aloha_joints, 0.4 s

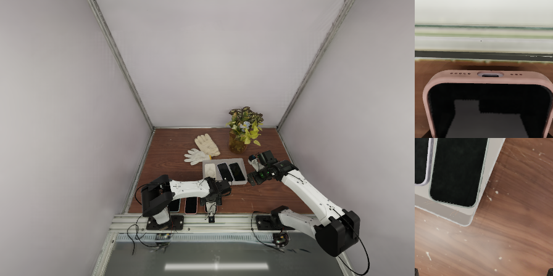R joints 21 63 53 -61 -1 -3, 214 -216 138, 28 13 -95, 42 -91 0, 94. L joints -69 95 56 -50 0 111, 101 51 35, 1 -1 -100, -1 100 -1, 74. Camera -132 59 893, 65 1 -76, 0 -100 -1
[-1.206, 1.651, 0.975, -0.876, -0.006, 1.930, 0.79, 0.363, 1.102, 0.920, -1.064, -0.020, -0.055, 0.99]

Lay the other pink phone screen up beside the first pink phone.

[-1.207, 1.656, 0.975, -0.899, -0.004, 1.934, 0.59, 0.363, 1.101, 0.920, -1.063, -0.020, -0.055, 1.00]
